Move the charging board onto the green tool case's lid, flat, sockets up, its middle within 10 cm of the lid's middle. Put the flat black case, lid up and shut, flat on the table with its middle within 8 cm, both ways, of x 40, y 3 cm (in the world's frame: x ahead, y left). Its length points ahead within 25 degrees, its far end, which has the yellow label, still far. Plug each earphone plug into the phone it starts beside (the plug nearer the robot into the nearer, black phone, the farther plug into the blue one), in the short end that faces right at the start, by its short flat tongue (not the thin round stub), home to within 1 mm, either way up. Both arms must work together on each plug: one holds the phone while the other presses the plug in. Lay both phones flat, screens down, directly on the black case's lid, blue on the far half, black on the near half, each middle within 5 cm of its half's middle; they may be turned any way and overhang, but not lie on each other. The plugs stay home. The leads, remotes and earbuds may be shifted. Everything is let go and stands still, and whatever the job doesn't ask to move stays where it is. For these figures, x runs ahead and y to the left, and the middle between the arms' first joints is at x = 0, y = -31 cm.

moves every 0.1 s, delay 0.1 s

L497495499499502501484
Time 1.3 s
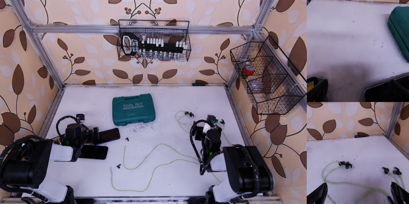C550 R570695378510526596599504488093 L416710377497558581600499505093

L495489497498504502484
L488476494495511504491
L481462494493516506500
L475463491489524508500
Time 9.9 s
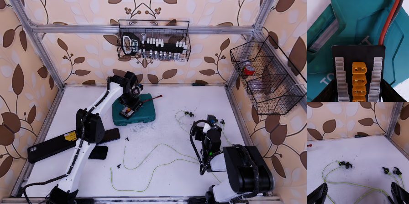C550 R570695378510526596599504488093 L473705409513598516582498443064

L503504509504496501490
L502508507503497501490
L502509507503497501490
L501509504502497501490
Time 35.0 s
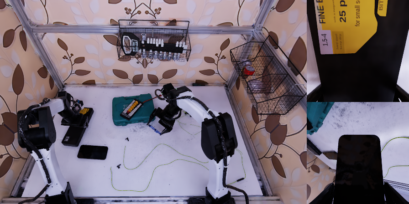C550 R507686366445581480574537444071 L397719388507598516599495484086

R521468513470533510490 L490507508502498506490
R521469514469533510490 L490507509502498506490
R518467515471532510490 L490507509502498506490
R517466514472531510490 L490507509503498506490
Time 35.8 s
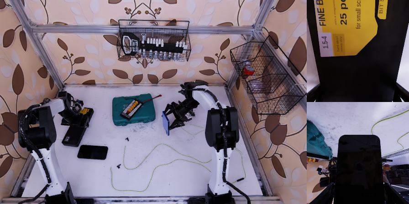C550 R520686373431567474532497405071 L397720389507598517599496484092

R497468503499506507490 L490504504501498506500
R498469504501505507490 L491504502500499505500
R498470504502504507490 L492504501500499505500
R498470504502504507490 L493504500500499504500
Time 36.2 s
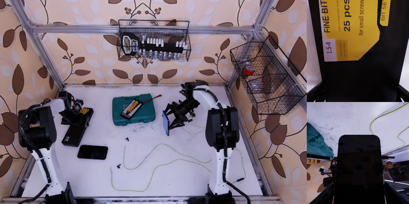C550 R519685373429566474530495405071 L397720391505598518599498484092

R499473503502503506490 L495503500500499503500
R500479501502502504490 L495503499
R500484499502501503490 L496503498
R500489499 L496503498
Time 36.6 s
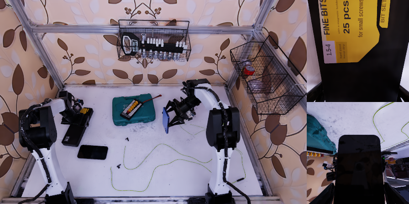C550 R519680374426563476527496404071 L396720391504598519599499485092

R500492499 L496503498
R500497500 L496503498
R500500501 L496503497
R501502501 L497503497
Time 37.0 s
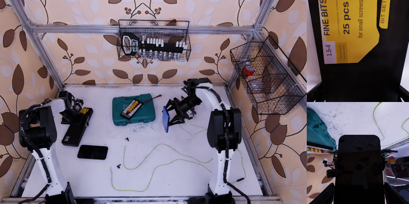C550 R519678373425562477527497404071 L396720391503598519599500485092

R501502501 L497503497
R501502501 L497503497
R500502501 L497503497
R500502501 L497503496
R500502501 L497503497
R500502501 L497503497
R500502501 L497503496
R500502501 L497503497
L497499497
L497494497
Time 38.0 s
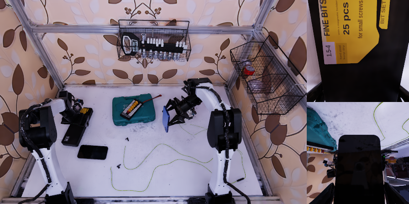C550 R519678374425562478527498404071 L396720391503598519599500485092

L497484497
L497473497
L497465497
L497457500
L498454503502501502500
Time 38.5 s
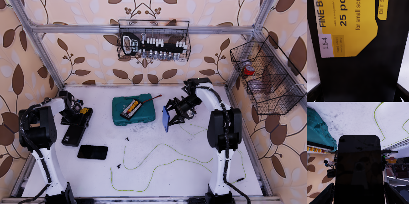C550 R519678374425562478527498404071 L396718389504599514599498485092

L500454503503502502500
L515455498503508503500
L529454493503514504500
L550453487503523504460
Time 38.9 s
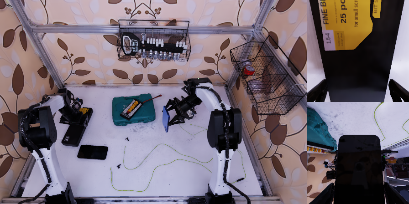C550 R519678374425562478527498404071 L398715388504599510598498482092

L567454482502531504460
L577462475500536504462
L576471472499537504483
L573478471499536505491
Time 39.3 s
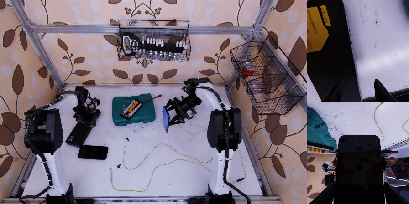C550 R519678374425562478527498404071 L423710383505600506587499450038

L571479472499536505500
L571479474500536505500
L571479476500537504500
L568483481500535504500
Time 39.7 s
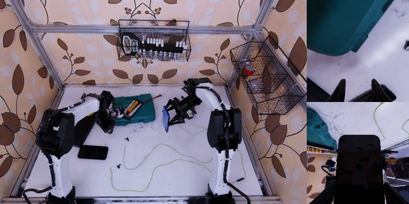C550 R519678374425562478527498404071 L448710374502600500561499421037

L565488485500533504500
L547495488500525504500
L532499491501519503500
L514496497502511501500
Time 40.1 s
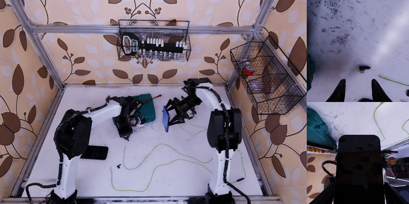C550 R519678374425562478527498404071 L468714368498600496535497406037

L504492504503506500500
L502487507504503499500
L502485506504503499500
L501484506504502499500
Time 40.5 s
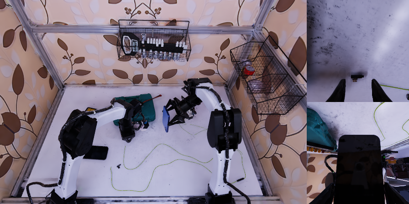C550 R519678374425562478527498404071 L468716368497600495532497405037

L501484506504502499500
L501484505504502499500
L501484505504502499500
L501484505504502499500
L502485505504501498500
L503485505503501498500
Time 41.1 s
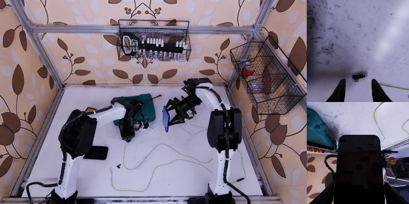C550 R519678374425562478527498404071 L468716368496600496530498405037

L503486504503500498500
L502489503
L500495499
L499500498
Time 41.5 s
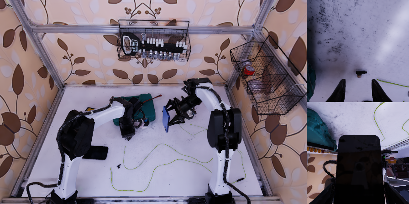C550 R519678374425562478527498404071 L469712370498600500530501405037

L499502498
L499502499
L500502499
L500502500
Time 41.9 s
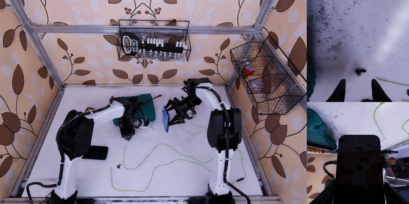C550 R519678374425562478527498404071 L469712370498600500530500405037

L500502500
L500502500
L500502500
L500502500
L500502500
L500506498
L499510497
L498517495500499500500
L496524492499498500500
L496523493
L499519498
L501513501
